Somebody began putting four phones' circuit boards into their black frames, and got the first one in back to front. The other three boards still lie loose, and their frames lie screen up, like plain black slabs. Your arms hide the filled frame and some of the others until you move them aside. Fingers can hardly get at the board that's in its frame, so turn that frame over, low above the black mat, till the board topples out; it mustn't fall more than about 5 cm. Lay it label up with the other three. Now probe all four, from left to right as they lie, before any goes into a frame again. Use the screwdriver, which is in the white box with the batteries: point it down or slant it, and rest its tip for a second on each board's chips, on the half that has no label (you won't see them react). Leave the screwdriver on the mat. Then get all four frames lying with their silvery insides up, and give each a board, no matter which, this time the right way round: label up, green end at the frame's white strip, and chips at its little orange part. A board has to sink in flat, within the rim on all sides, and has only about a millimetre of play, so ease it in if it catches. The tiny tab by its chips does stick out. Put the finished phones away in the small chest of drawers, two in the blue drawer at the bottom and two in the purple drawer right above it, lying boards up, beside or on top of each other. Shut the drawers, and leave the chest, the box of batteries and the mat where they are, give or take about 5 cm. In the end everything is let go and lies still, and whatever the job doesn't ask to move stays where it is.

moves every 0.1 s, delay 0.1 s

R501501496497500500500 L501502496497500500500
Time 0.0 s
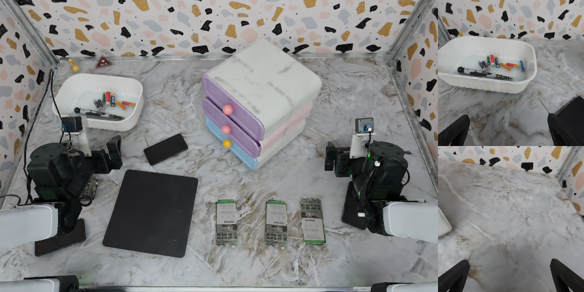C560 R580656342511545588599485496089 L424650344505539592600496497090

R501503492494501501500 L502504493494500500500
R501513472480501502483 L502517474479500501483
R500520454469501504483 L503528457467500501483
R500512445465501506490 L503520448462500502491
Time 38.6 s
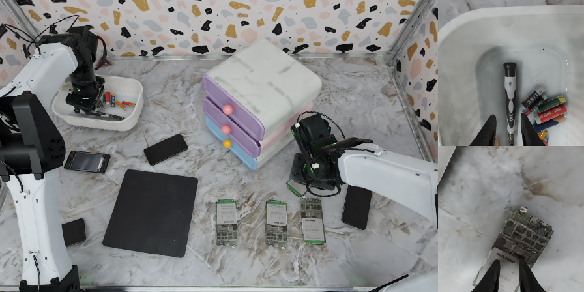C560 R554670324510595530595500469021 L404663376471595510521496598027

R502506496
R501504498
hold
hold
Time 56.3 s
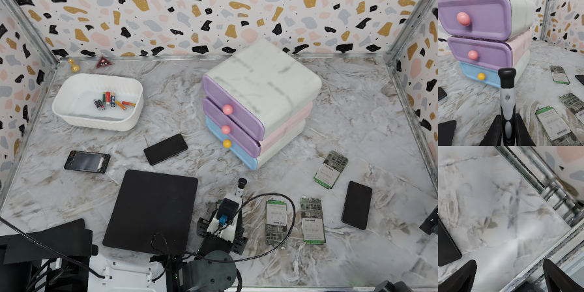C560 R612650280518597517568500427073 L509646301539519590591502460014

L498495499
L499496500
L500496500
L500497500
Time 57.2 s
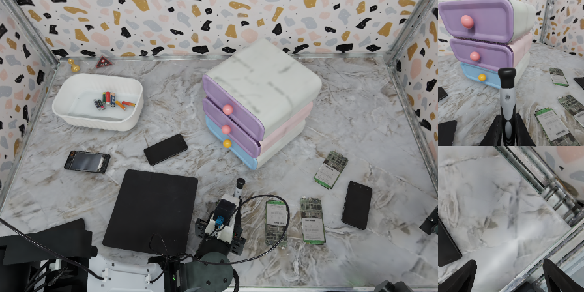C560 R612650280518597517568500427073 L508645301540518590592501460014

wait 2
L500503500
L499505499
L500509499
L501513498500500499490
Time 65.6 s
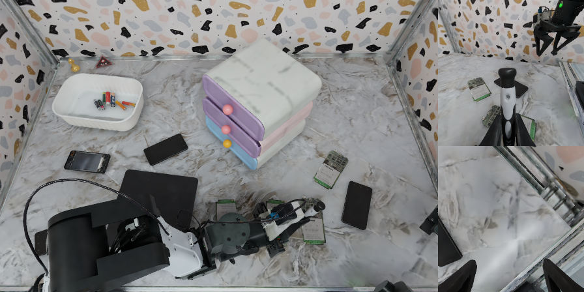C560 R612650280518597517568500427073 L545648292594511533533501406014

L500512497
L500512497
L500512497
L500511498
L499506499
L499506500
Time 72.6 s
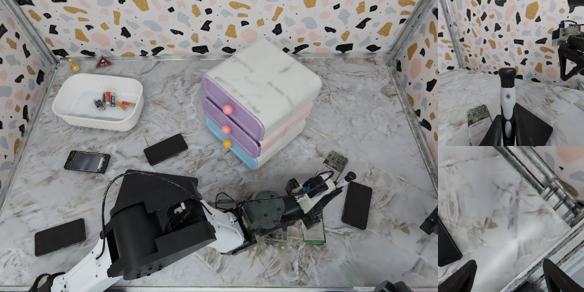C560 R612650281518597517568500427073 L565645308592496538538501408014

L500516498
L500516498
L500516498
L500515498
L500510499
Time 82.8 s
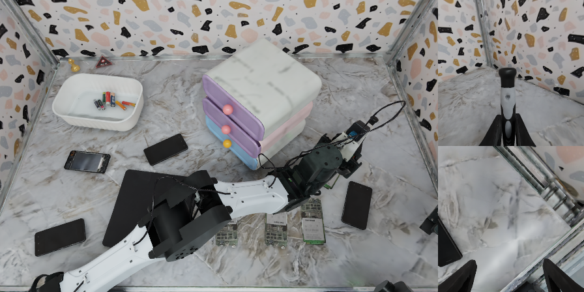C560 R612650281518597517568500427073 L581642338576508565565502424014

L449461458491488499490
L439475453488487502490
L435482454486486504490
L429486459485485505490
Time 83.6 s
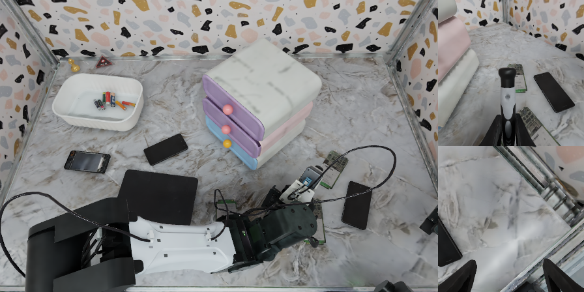C560 R612650281518597517568500427073 L544647306558544569577499436014

L414502476482484509490
L411503481481484508490
L410505484481484508490
L411507489480485508490
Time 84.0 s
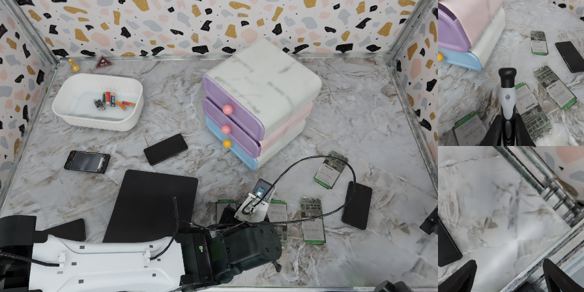C560 R612650281518597517568500427073 L518650296544562565585497447014

L413509491479486508490
L414510499479486508490
L415510501479488507490
L418510506480489507490
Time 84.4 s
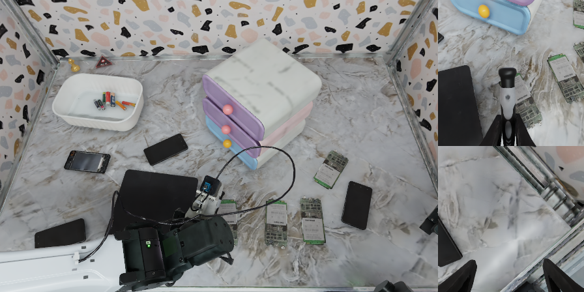C560 R612650281518597517568500427073 L488654295527579555592495462014

L421510508481491506490
L425509514483494506490
L427508518484496506490
L434506524488498506490
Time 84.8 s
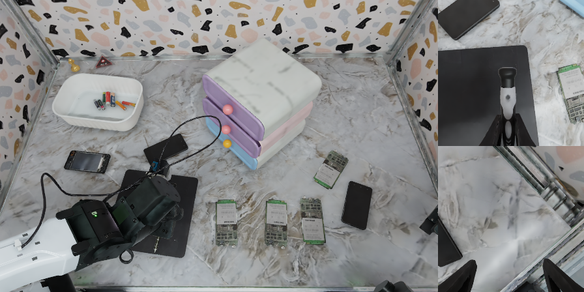C560 R612650281518597517568500427073 L462658302514589543598494480014

L441505527491500506490
L466501517495504504490
L487496508499507502490
L503488504502508499490
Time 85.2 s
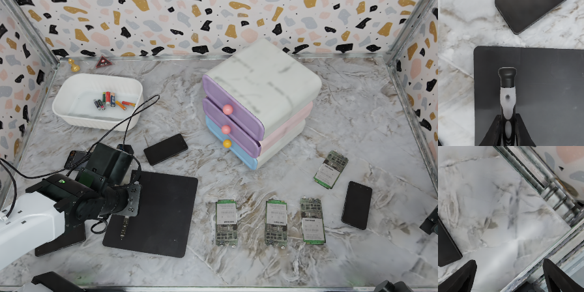C560 R612650281518597517568500427073 L446662307506594534599499486014

L504486505503505498490
L503486506504503498490
L502486506504502498490
L502488505504501498490
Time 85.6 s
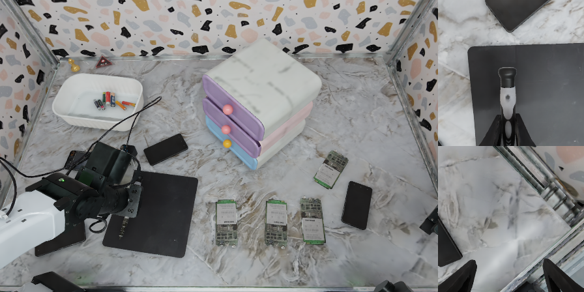C560 R612650281518597517568500427073 L447661308508594534598498481014

L501492503
L500497501
L499499500
hold
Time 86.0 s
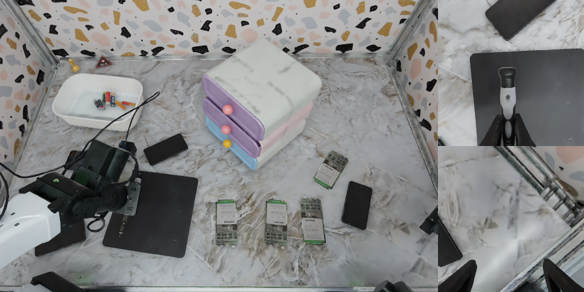C560 R612650281518597517568500427073 L447659308509593536598498480014

L492505509501497501490
L485511517502496501490
L486519516502496501490
L493527511
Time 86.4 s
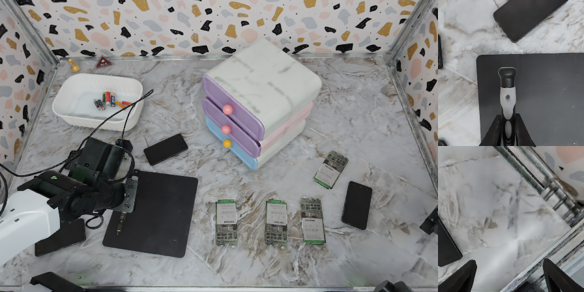C560 R612650281518597517568500427073 L444660312507592537599498485014

L498529501500501501490
L498529496498501502490
L498521496498500501490
L497516495497500501490
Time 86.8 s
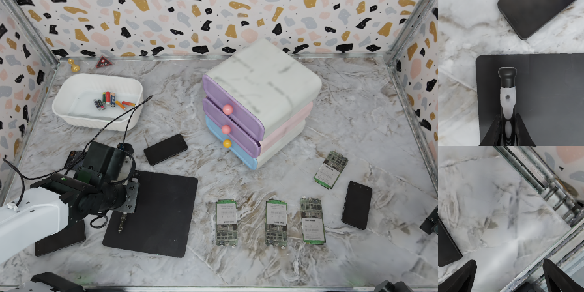C560 R612650281518597517568500427073 L443667311506593536599499484014

L498512495
L497510495
L497510495
L497510495
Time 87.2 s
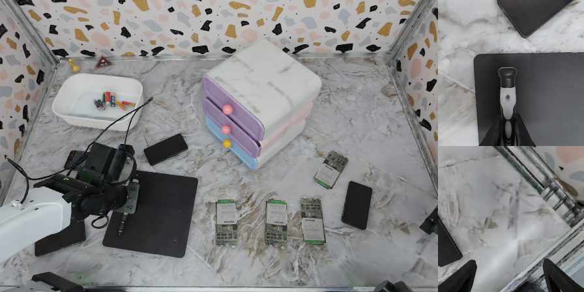C560 R612650281518597517568500427073 L443668312506593535599500484014

L498510495
L498510494
L498508495
L499504498
hold
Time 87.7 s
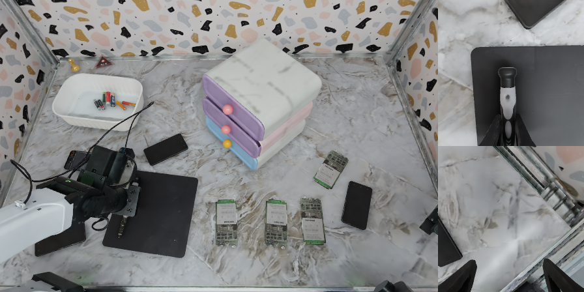C560 R612650281518597517568500427073 L443670310505594534599500484014

hold
hold
hold
hold
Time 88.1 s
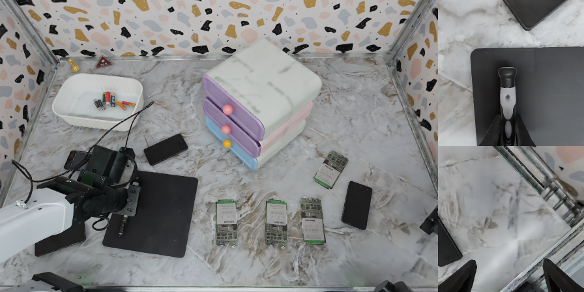C560 R612650281518597517568500427073 L443670310506594534599500484014

R495502503499498501500
R490504507498496501500 L500502499
R477510517495492503516 L499502499
R467516524493489505516 L500503500
R455523532490485507509 L500501500501500500514
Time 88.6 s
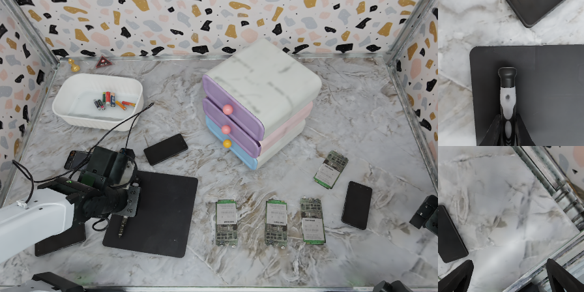C560 R605652286514598517577500436088 L443671310506594534599500484014

R449526536489484508500 L500501500501500500511
R450526538490485507500 L500501501501500500509
R454523539492487506500
R467519535497491504500 L500498500
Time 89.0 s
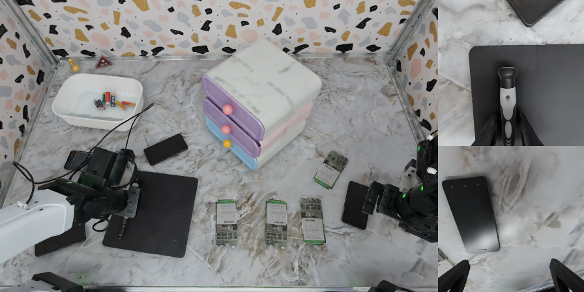C560 R589660295503600505589499454088 L443671310506594534599500484025

R476519530499494503500 L500497499
R488519519 L499490496498500501500
R495520511 L497484492496500501500
R498517505500501501500 L497472492496500502500
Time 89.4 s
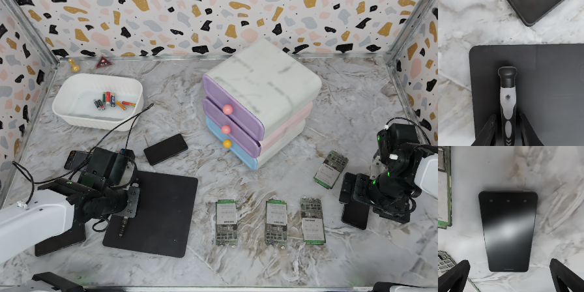C560 R582667303501600503592500462088 L442670309505594532599500484025

R498518497 L498464493497500501500
R497515493496501501500 L500466498500500500500
R497512491496501501500 L501472502501500500500
R498508493496501501500 L501484500
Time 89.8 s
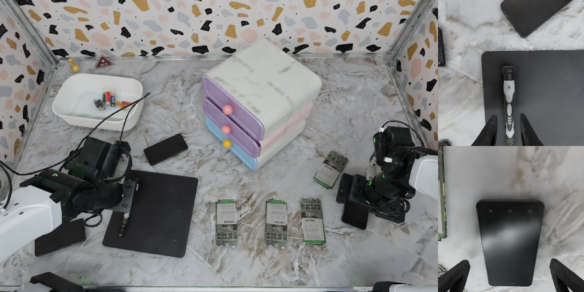C560 R582670303501600503592500461088 L442661310506594534599500484025

R498506493497501501500 L501490500
R498506493497501501500 L500493499
R498506493497501501500 L500494499
R498506493497501501500 L501493500
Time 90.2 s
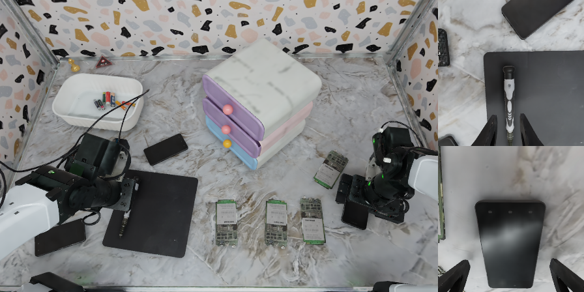C560 R582670303501600503592500461088 L442660310505594533599500484025

R498505494497500501500 L501493501
R498504494497500501500 L501493502
R498503496 L500495502
R499502497 L500497501
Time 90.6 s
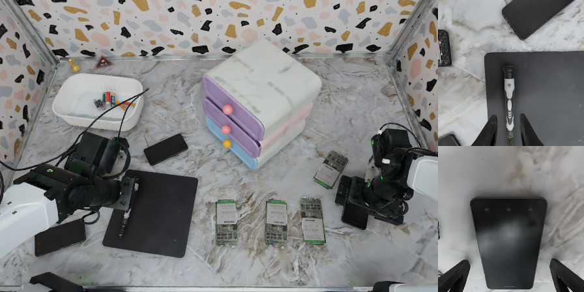C560 R582672302501600501592500461088 L443658310505594534599500484025

R499501498
hold
hold
hold
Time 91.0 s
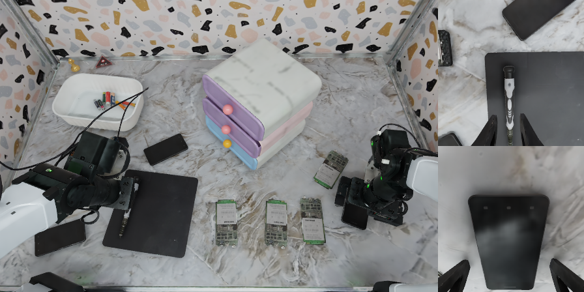C560 R582672302500600500592500461088 L442658310505594533599500484025

R500500499499500500460
R500500499500500500460
R500500499500500500478
R500499500500500500492
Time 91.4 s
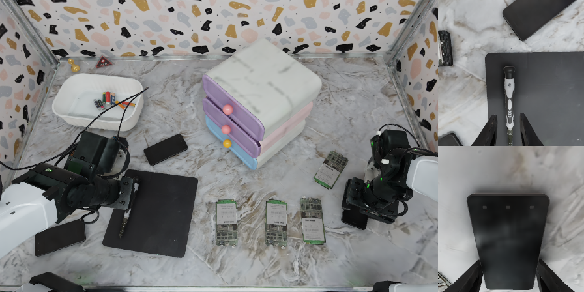C560 R582672302500600500592500461057 L442658310505594533599500484025

R500499500500500500492 L502499498500500498500
R500499500500500500492 L505498497499500495500
R500498500 L514494490494501488540
R500497500 L524492483490502481540
R499491498499500500460 L530487481488502476540
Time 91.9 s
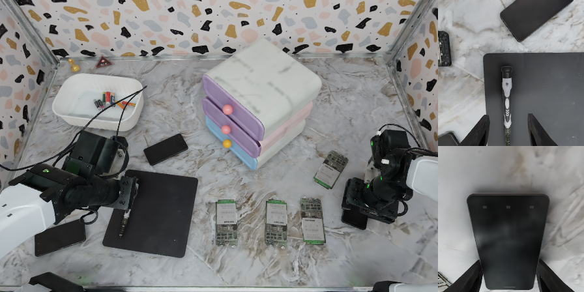C560 R582672302500600500592500461057 L445656309511594532598493484064

R499485495498500500490 L532483481487501473526
R490473489496500505490 L533481482487501472516
R483463488496500510490 L534480483487501471500
R465453491500500520490 L534479483488501471500
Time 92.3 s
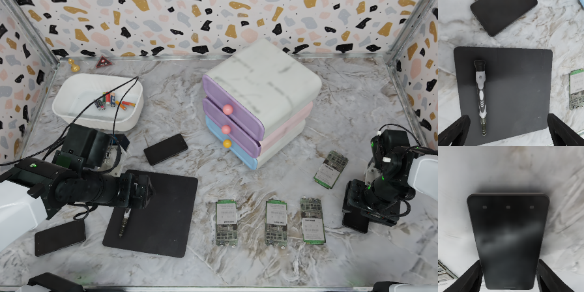C560 R580669299498600495592500461057 L452651306531592525595472486089

R450450491502500528490 L533477484488501470500
R434449489504500537490 L533475485489502470500
R424447490505500543490 L534474487490502470500
R420446492507499546490 L534473487490502470500
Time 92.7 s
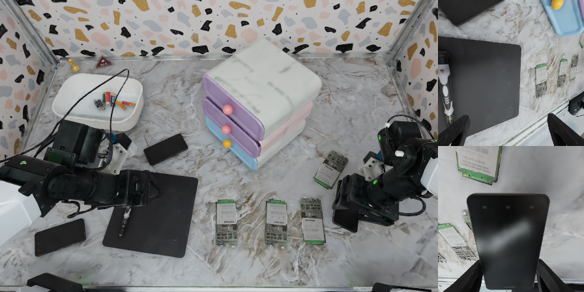C560 R564654296468595498588529462057 L461645303555582516583445491089

R419443496510498547490 L534471489491502469500
R419441499512497547490 L533470490492502469500
R420440500514496547490 L533470490493503469500
R423440500514495546490 L532472490493503469500
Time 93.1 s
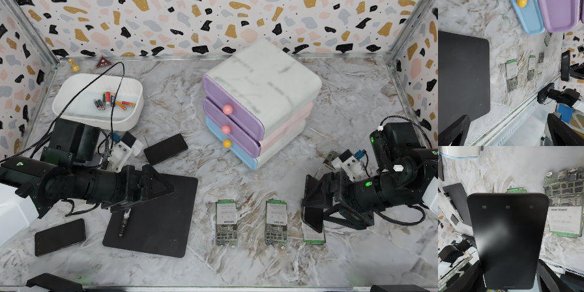C560 R543641293436577503572561469057 L469638301572568512569428495089

R427438500515495545490 L532472489494504469500
R435438499515496542490 L532469490495505469500
R442438498514497540490 L533465490497506468500
R451439498511498537490 L531462489498506468500
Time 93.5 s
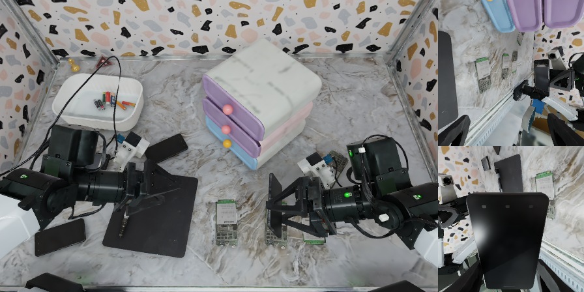C560 R522630288412547504545586478057 L477631299587548509548412500089

R456439498510499535490 L529461487499506468500
R461442496508499533490 L526460485499505469500
R464444494507500532490 L524459484499505470500
R470454496504501526490 L520462484497505472500
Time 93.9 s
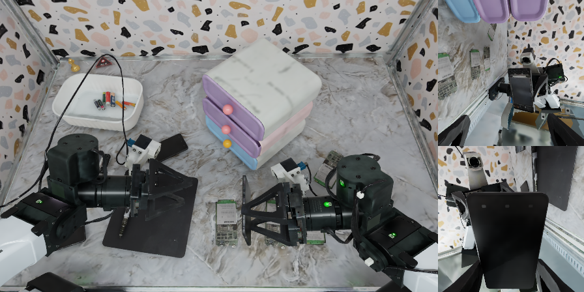C560 R508621283402522500521595478057 L485623296597523507523403503089

R474464498501502521490 L517464484496504473500
R483475501500502514490 L516474486493503478500
R490485502499502509490 L517483488490502481500
R496487504502503507490 L519491493490501487500
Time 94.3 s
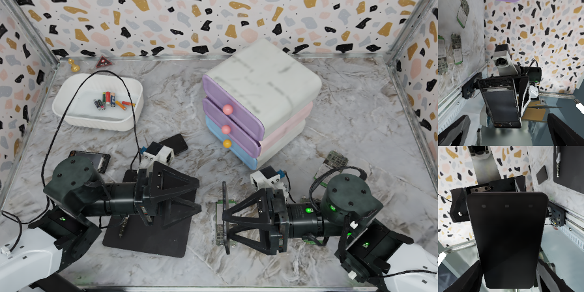C560 R500618280401510496510595470057 L493617291600500503500401514089

R498486504504503506490 L521499496490500492500
R499484504506503506490 L520500497493500496500
R499484505507503506490 L519502498496500498500
R499484505507503506490 L515499499
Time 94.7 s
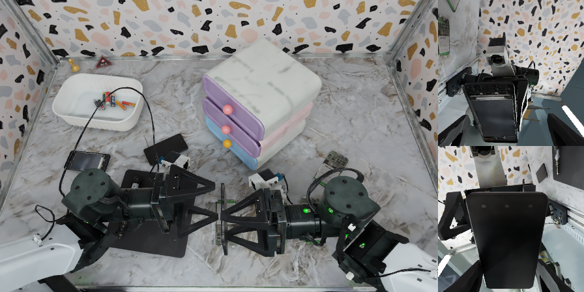C560 R500619280401510496510594467057 L499618290600497501497403525089

R500484505508502506490 L511498499501501499500
R500485503507502506490 L506496499
R500488502506501505490 L503497499
R500491502504501503490 L502500499
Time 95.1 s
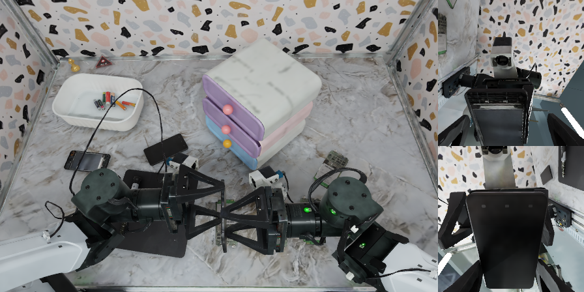C560 R500616281400506499506596471057 L502618290600497501497404526089

R500495501 L501501498
L501501498
L501502498
L501501498
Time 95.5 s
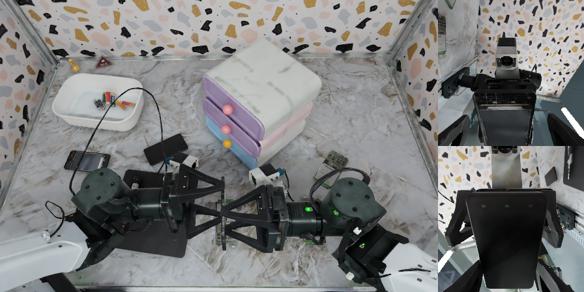C560 R500615281400505499505596473057 L502618290600497501497404526089

L501500498
L500498498
L500498498
hold
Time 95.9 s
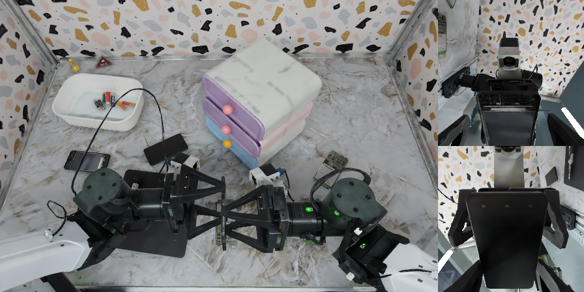C560 R500615281400504499504596473057 L503618289600497501497404526089

hold
hold
hold
L500501500500500500460
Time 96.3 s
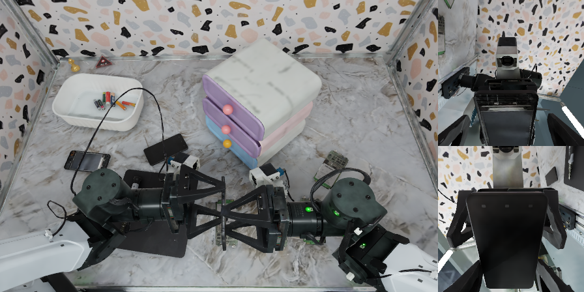C560 R500615281400504499504596473057 L503618289600496501496403525089

L500501500500500500460
L500501500500500500478
L500500500500500500492
L500500500500500500492
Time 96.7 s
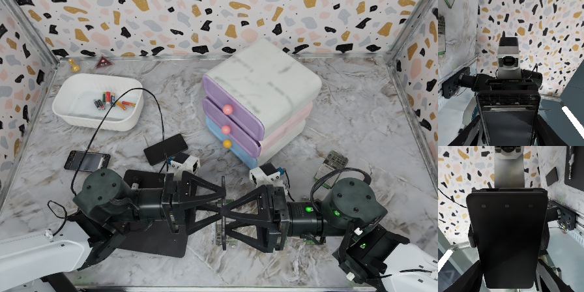C560 R500615281400504499504596473057 L503618289600496501496403525056

L500500500500500500492
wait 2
R500501500500500500516
R500501500500500500516
R505501500500500500515 L496501501500499500460
R509501500 L493501501
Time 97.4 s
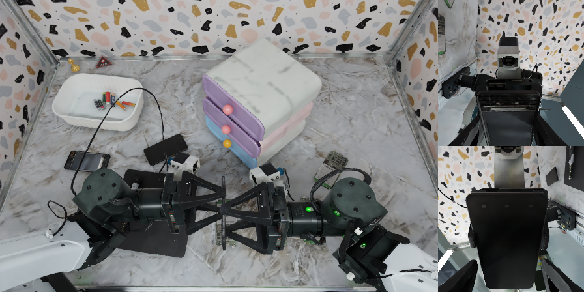C560 R500615281400504499504596473071 L503618289600496501496403525056

R517502497499498499500 L486516500494500507490
R524505494498496498500 L480529497489502513490
R523506494498497498500 L476537497486502520490
R519508494498498499500 L475543496484502524490
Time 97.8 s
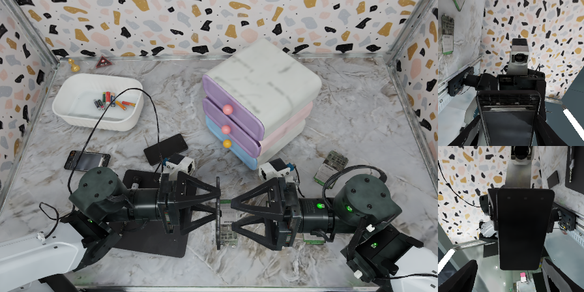C560 R506612283400503501503597475071 L498622290600504502503404529056

R511511494498498499500 L475542496486501527490
R506512494497498498500 L476538497488501528490
R503511494497498498500 L474535498492501531490
R503510495498498499500 L471537499493501534490
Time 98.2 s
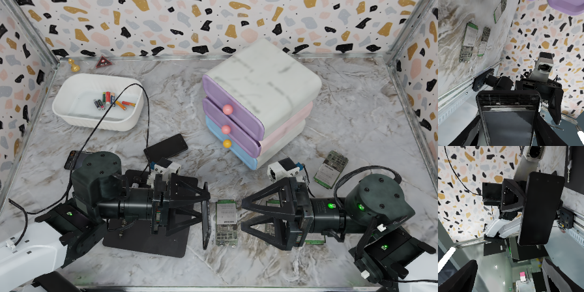C560 R508612282400504501503597474071 L492630291596528501526410536056

R502509496 L467539503496500538490
R502509496 L464542506497500541490
R502507497 L461545509498500544490
R501504499 L459544511499499545490
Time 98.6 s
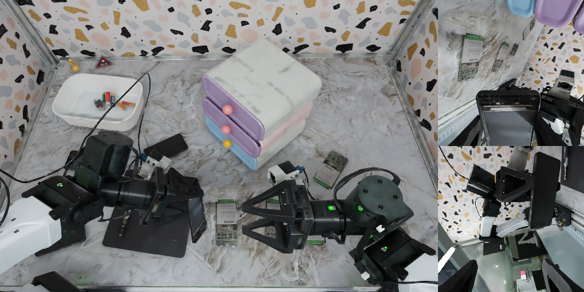C560 R508614281400504499504596473071 L486638297581559502554423535056

L458542512499499546490
L457540513499499546490
L458539513498498546490
L458537512497498546490
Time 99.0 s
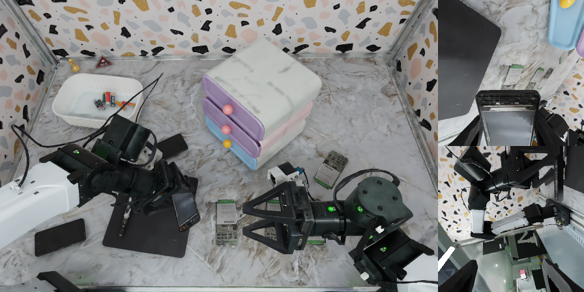C560 R509615281400504499504596474071 L477650304551586505580451534056

L460535511497497544490
L462533512497497542490
L469530510497497534490
L475527508498496527490
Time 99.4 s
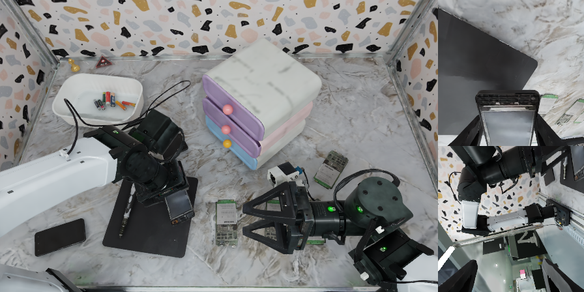C560 R509615281400504499504596474071 L471661310517598505593483533056

L481524503498496518490
L487521500498496511490
L489518497498496507490
L489517494497497506490
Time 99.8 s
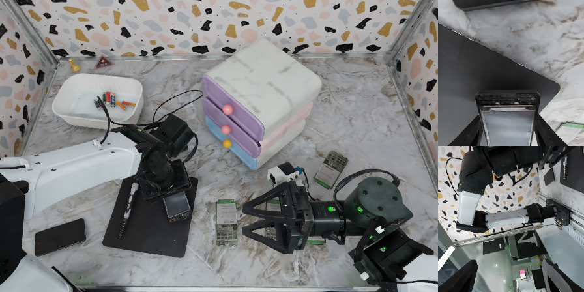C560 R509615281400504499504596474071 L470667313507600506594492534056

L487515489495497507490
L485513486494497507490
L485509486494497507490
L486506487495497507490
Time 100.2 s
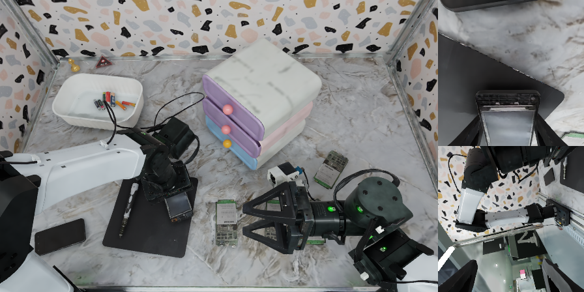C560 R509615281400504499504596474071 L470670313506600505594492534056

L487505488495497506490
L486505488495497506490
L487505488495497506490
L486505487495497506490
L487504488495498506490
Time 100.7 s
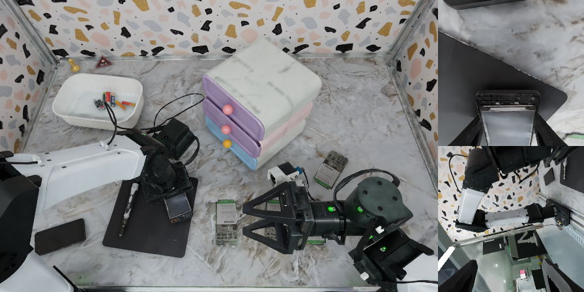C560 R509615281400504499504596474071 L469671312505600505593494535056

L489503490495498505490
L493502494497499503490
L496501497
hold
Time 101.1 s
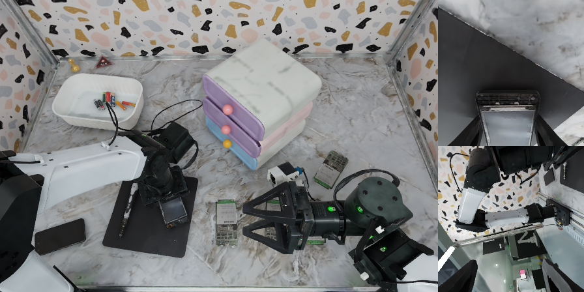C560 R509615281400504499504596474071 L466671310501600501593499537056

hold
hold
hold
L501499500500500500525
L501499500500500500525
